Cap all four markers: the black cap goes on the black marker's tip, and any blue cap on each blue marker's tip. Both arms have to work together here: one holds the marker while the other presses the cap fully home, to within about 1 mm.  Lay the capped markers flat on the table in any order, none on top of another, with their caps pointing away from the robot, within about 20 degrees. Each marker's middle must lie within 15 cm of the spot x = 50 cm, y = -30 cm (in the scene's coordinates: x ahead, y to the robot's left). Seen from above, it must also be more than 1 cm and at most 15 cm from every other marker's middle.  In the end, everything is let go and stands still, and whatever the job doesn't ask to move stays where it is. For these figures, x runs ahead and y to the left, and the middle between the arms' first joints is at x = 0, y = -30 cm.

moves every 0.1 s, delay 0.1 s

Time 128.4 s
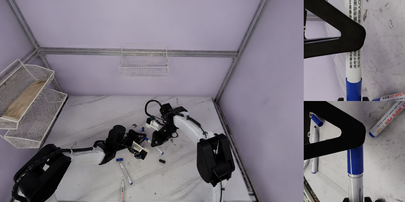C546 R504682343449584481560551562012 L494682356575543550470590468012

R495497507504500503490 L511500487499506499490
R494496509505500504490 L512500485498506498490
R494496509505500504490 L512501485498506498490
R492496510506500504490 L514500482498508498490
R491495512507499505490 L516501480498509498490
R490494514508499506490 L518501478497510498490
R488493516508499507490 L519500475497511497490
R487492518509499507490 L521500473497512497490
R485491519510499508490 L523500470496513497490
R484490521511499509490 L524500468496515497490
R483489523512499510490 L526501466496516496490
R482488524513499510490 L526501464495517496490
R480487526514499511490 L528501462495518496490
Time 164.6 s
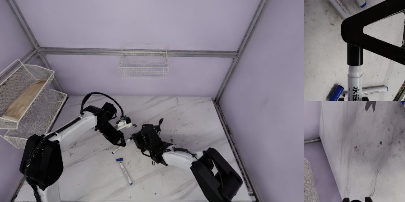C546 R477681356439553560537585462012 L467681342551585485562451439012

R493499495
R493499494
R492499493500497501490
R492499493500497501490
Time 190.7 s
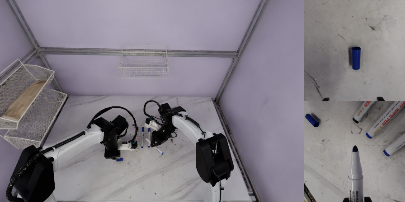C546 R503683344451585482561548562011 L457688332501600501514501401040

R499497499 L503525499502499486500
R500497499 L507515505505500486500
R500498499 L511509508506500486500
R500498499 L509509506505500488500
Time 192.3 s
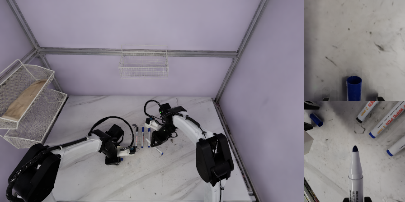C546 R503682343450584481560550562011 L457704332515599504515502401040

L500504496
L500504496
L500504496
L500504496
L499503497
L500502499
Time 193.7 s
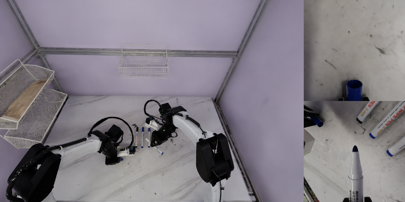C546 R503682343449584481560550562012 L458704332517598504515501401012

L498500497499500501489
L498492497
L498484497
L500470500501502499490
L502457505504503497490
L508454515510506493490
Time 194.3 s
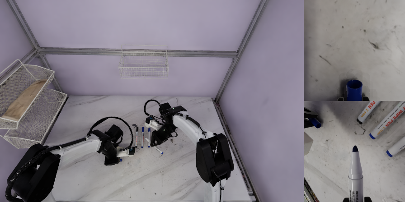C546 R503682343449584481560550562012 L457703331517599502514500401012

L511459521515509490490
L512470522517512490490
L514476525519513489490
L516479527522514488490
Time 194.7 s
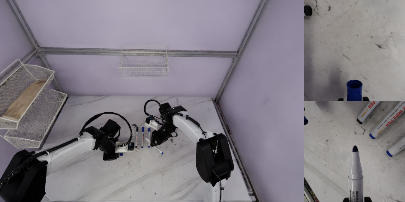C546 R503682343449584481560550562012 L459693335525596511507510401012

L517480529523514488490
L519479531525514488490
L520477534527514488490
L521477535528514489490
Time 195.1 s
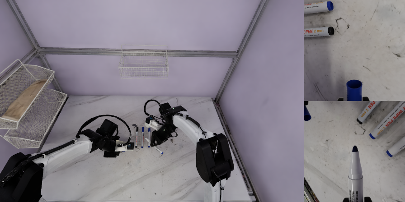C546 R503682343449584481560550562012 L462692341535591523495527404013

L521475536529514489490
L521474537530514489490
L521474537531514490490
L521474537531513490490
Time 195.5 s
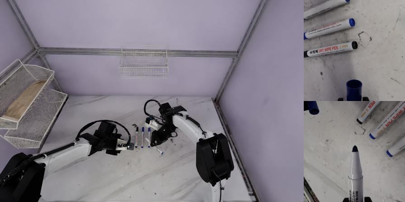C546 R503682343449584481560550562012 L466691349546581536486547413013

L522474537532513491490
L521476536531512492490
L520478536531511493490
L520476535532511493490
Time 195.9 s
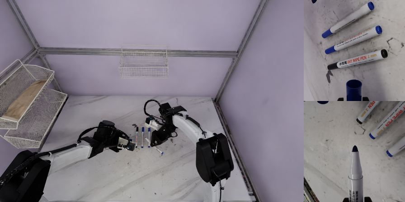C546 R503682343449584481560550562012 L471689356556568548479567429013

L520474535533510493490
L521473529530510494490
L522472524527509494490
L523473513521508494490
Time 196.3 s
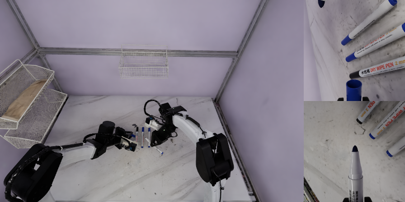C546 R503682343449584481560550562012 L475688364563554556475582449013

L523476505516507495490
L520479502511505496490
L519483499508505496490
L516486499506504496490
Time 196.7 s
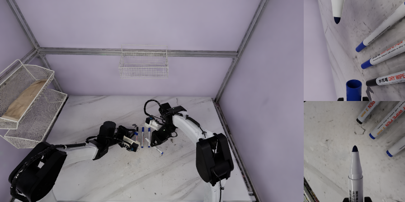C546 R503682343449584481560550562012 L479685365567547558474588459013

L515486499505503496490
L515487498505503497490
L514488499504502497490
L513488500504502497490
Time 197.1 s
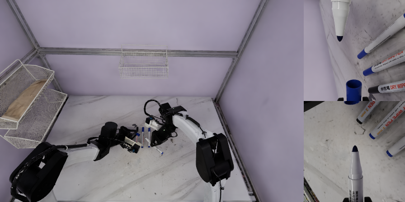C546 R503682343449584481560550562012 L482685363569546556473588461013

L512488500504502497490
L511488501504502497490
L509488502504501497490
L508488503504501497490
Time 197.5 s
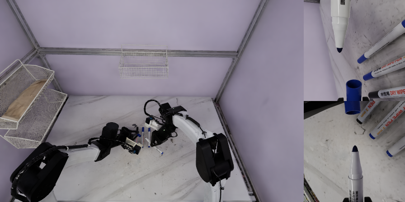C546 R503682343449584481560550562012 L484684362570546555472588462013

L508488504504501497490
L507488504504500497490
L507488504504500497490
L507488504504500497490
L507488504504500497490
L507488504504500496490
L507488504504500497490
L504490504503500497490
L503492504502500498490
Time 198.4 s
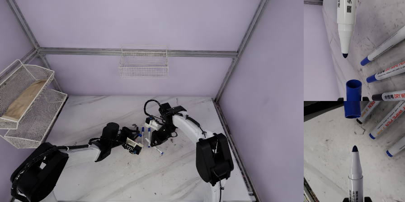C546 R503682343449584481560550562012 L485683362571544555473589464013

L503493504502499498490
L503493504
L503493504
L502493504
L502493504
L502494504
L502494504
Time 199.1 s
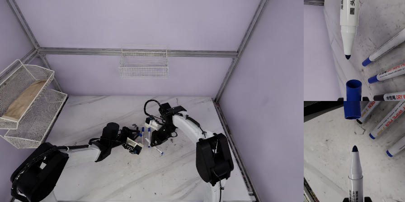C546 R503682343449584481560550562012 L485683362571543555473589464013

L502495504
L501495504
L501495504
L501494504
L501494504
L501495504
L504494502501500499490
L506494500501501499490
L507494499
L508494499501502500490
L508494498501503501490
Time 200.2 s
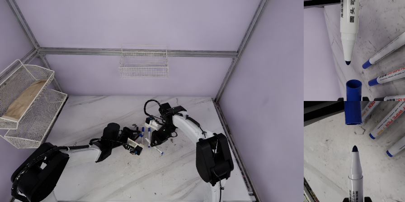C546 R503682343449584481560550562012 L486683361572543555473590465013

L507494499
L506493500
L504493502
L503492503
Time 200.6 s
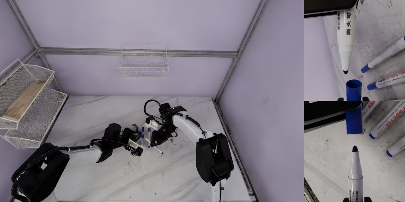C546 R503682343449584481560550562012 L488683360572544553471589465013

L503492504
L503492504
L503492503
L502493503
L502493503
L502493503
L502493503
L502493503
L502493503
L502494502
L501497501
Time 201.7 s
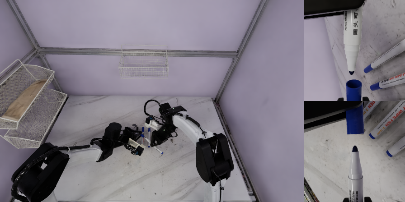C546 R503682343449584481560550562012 L488682361572544553471589466013

L500498500
L501498500
L501498500
L501498500
L500498500
L501498500
L501498500
L501498500
L501498500
L501498500
L500498500
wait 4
L502498498
L505498496500501499490
L506498496
L506498495500502500490
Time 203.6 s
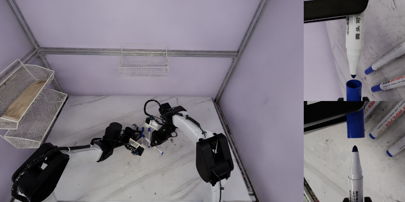C546 R503682343449584481560550562012 L489682360573544553471589466013

L506498495
L506498495
L506498495500502499490
L506498495
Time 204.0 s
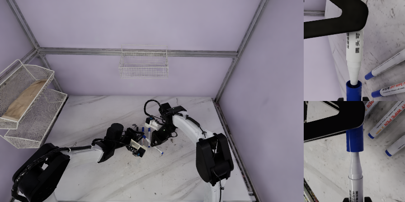C546 R503682344450584481560550562012 L491682359574544551470589467013

L504498496500501499490
L506498495500502499490
L506498495
L505498495
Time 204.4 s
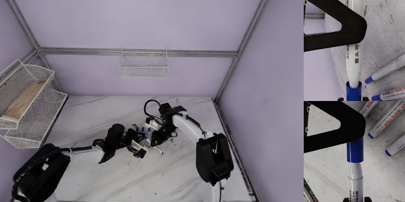C546 R503682344450584481560550562012 L493682357575544550469589467013

L506498494500502499490
L507498494
L508498493500502499490
L509498492501503499490
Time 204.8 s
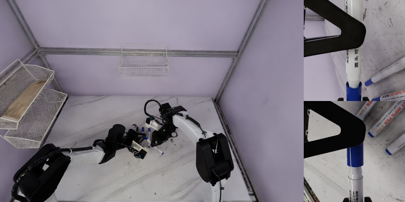C546 R504682343450584481561550561012 L494682356575544549469589467013

L509498492501503499490
L508498493501503499490
L510498491501504499490
L511498489501504499490
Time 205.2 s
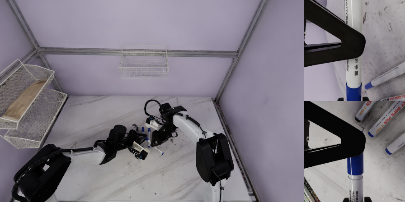C546 R504682343450584480561550561011 L495682355575544549469589467012

L511498489501505499490
L513498488501505499490
L514497486501506499490
R498500501 L515497485501506499490
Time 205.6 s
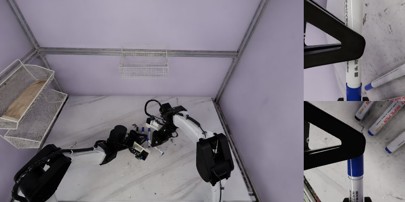C546 R504682343450584480561551561011 L496682355575544549469589467012

R498500501 L500500500500500500490
R497500501 L500500500
R497500501
R497500501 L501500498
R498500501 L501500498
R497499502502500501490 L503500496
R496498504502500502490 L505500494500503500490
R495498505503500502490 L507500491499504499490
R494497507504500503490 L509500489499505499490
R494497508504500503490 L511500487499506499490
R493496510505500504490 L513500484498507499490
R493496510505500504490 L513500484498507499490
R492495511506500504490 L514500482498508498490
R490494513507500505490 L516500480498509498490
R489493515508500506490 L518500477497510498490
R487492517509500507490 L520500475497511497490
R486492519510500507490 L521500473497512497490
R485491520511500508490 L523500470496514497490
R483490522512499509490 L524500468496515497490
R482489524513499510490 L526500465496516496490
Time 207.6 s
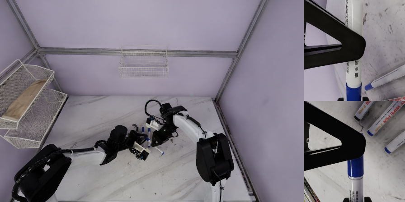C546 R504682343450584480561550562011 L496682355575544549469589467012

R481487526514499510490 L527500463495517496490
R479486527514499511490 L529500461495518496490
R478485529515499512490 L529500459494519496490
R477484531516499512490 L531500456494520495490
R475483532517499513490 L532500454494521495490
R474482534518499514490 L533500451493522495490
R473481536519499515490 L535500449493524495490
R471480537520498515490 L536499446493525494490
R470478539521498516490 L538499444492526494490
R500500500500500500490 L500500500500500500490
hold
L502500498
L503500497
L503500497500501500525
L503500497500501500525
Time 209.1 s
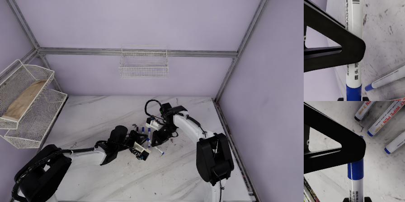C546 R504682343450584480560550562011 L496682355575544549469589467014

L502500497500501500520
hold
R502501498
R502501498
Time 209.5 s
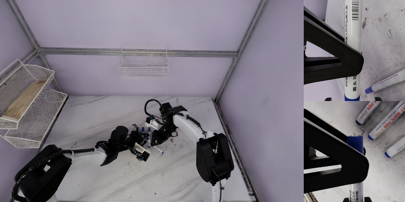C546 R503682344449584482559550563011 L497682354576544548469589467036

R502501498 L493497497
R502500498 L486494494
R502502500499502497490 L473490493500497500500
R503503503499504495490 L460488493500495500500
R503503504499505494490 L460492497499494500500
R505506508499508491490 L459497503498492501500
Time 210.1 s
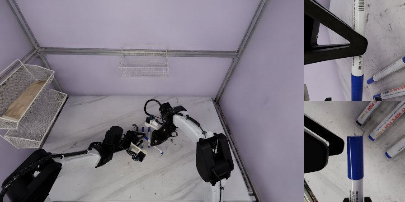C546 R503682344449584482560550563011 L491677353575543551470590468036

R507509512499511487490 L460503506498491501500
R508512515500513485490 L455506508497489502500
R509513517501515484490 L452505510498488501500
R510513517502516483490 L453503512498488501500
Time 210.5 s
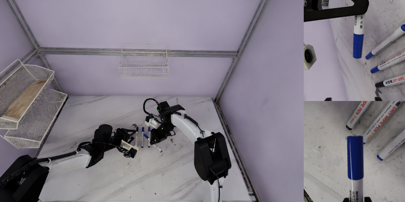C546 R503683347454588485568545558011 L478675356570543558474590465036

R510512520502517483490 L453503512498488501500
R509509517502513487490 L468505506498492501500
R509509517503514487490 L468506505498492501500
R511510517504515487490 L465506506498491501500
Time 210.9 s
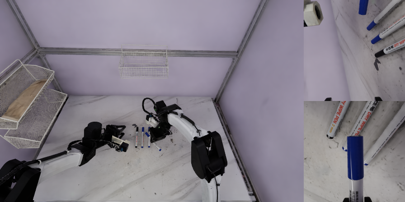C546 R504686351463592490579537550011 L465674361562543566478590462036

R510510519505517486490 L456504509498488501500
R508508517505514488490 L465504506498490501500
R509508519506515488490 L467504505498491501500
R509509521507517487490 L464506507498490501500
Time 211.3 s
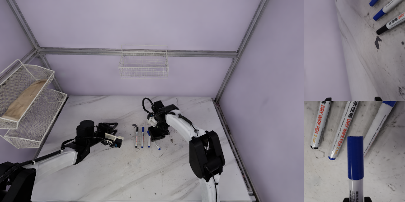C546 R505688354471596496587528542011 L455673365555543572482590460036

R509509523507518487490 L459505509498489501500
R510511526509521486490 L461504508499489500500
R511512529511524486490 L470503505499492500500
R512513531513527486490 L482502502499495500500
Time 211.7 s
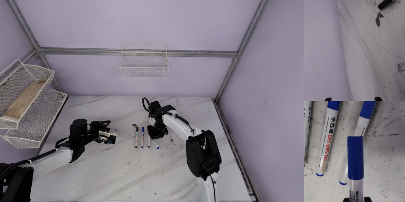C546 R505691358481598503594517530011 L444674369548544576486590458036

R512512532515528486490 L489502499499497500500
R511515529514524488490 L495502498
R511516525512520491490 L496502498
R510513520510515493490 L496501498
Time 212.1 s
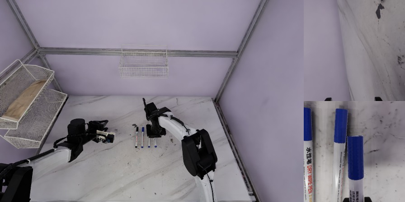C546 R506696364493599515599506512011 L441674370546544577487589457036

R511514514507511494490 L496501498
R510514509505508495490 L496501498
R509515506504506496490 L496501498
R508515505503505496490 L496501498
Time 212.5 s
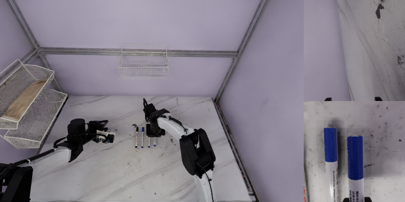C546 R507699367496598519600503505011 L441674370546544577487589457036

R508514505503504496490 L496501498
R508513505503504496490 L497502498
R508514504503504496490 L498503498
R508512504503504496490 L499505498
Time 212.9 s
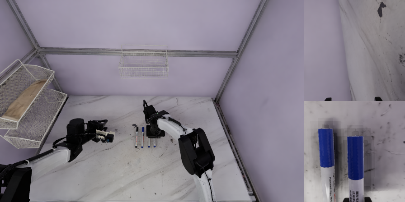C546 R507701367496598520600504504011 L441673370545543578487590458036

R508509505503504496490 L499505498
R508506505503504496490 L499505498
R508505504503504496490 L499504498
R509505504503504495490 L499504498
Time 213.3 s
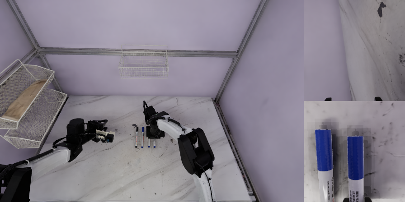C546 R506703367496598520600504504011 L441673370545543578487590458036

R509505503502504495490 L499504498
R509505503502504495490 L499504498
R509505503502504496490 L499505498
R508504503502504496490 L499504498
